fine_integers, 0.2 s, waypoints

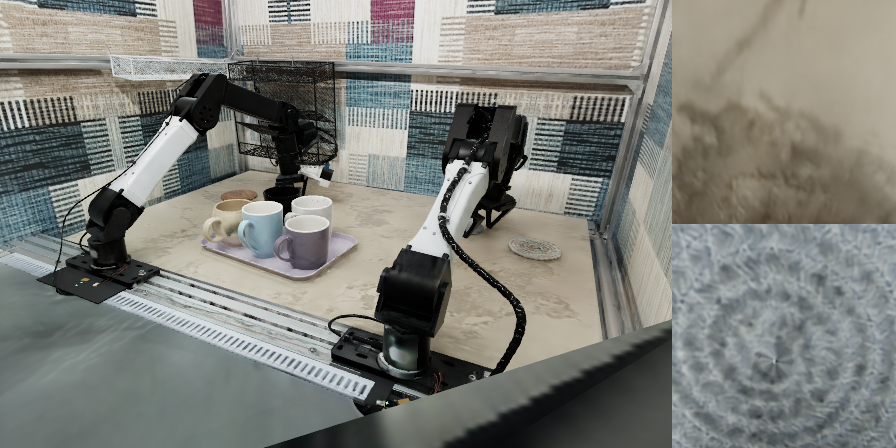R 524 -315 14, 9 18 -98, 90 -43 0, 93. L 478 172 14, 6 -13 -99, -93 -36 -1, 93. Camera -446 -425 395, 82 42 -38, 46 -89 0
52374,-31486,1392,-25564,-16108,-2624,9320,47837,17203,1405,25280,-17291,1856,9320

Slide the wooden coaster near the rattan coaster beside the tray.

52372,-31490,1391,-25574,-16095,-2620,9320,48179,17146,1389,25312,-17291,1790,9320
